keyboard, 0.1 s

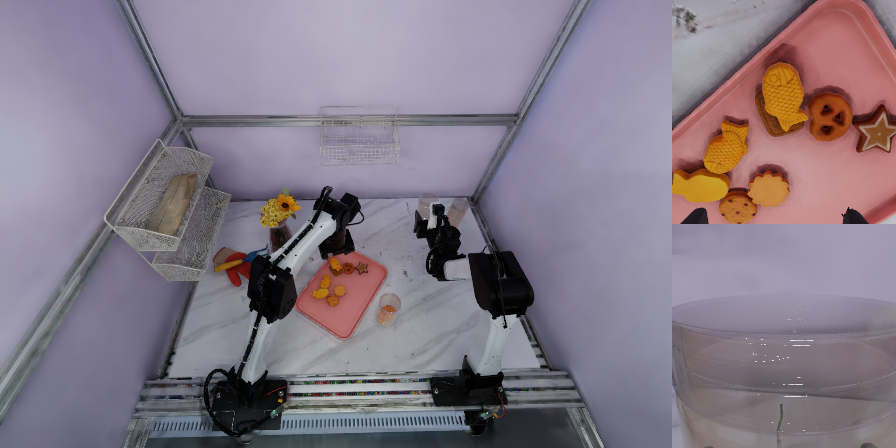R 324 750 659, -8 2 100, 100 -6 8, 63. L -1 767 495, 2 99 11, 96 -4 28, 59. Camera 899, 0 78 63, 100 0 0

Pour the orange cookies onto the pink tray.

R> d10 f9 w7 e1 x12 L> d1 f6 w2 q1 j1 x1
